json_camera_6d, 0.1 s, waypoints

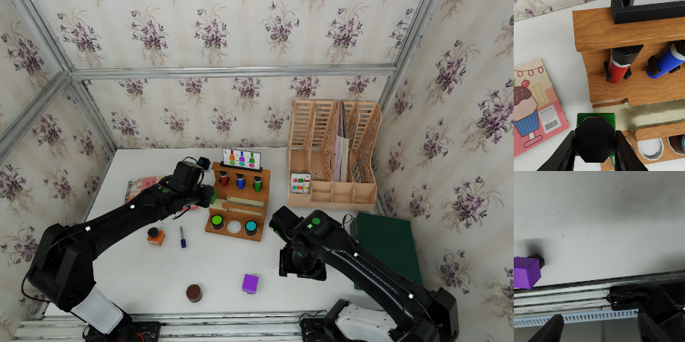R 115 279 713, 1 66 75, 99 7 -7, 65. L -170 68 890, 23 -2 97, 94 25 -22, 34. Camera 873, 0 -65 -76
{"right": {"position": [0.115, 0.279, 0.713], "rotation": [0.101, -0.747, 0.657, 0.995, 0.072, -0.071], "gripper": 0.065}, "left": {"position": [-0.170, 0.068, 0.890], "rotation": [0.240, -0.967, -0.082, 0.942, 0.252, -0.221], "gripper": 0.034}}

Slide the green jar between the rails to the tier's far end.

{"right": {"position": [0.115, 0.279, 0.713], "rotation": [0.099, -0.748, 0.656, 0.995, 0.072, -0.067], "gripper": 0.066}, "left": {"position": [-0.160, 0.086, 0.918], "rotation": [0.252, -0.964, -0.078, 0.933, 0.264, -0.245], "gripper": 0.000}}
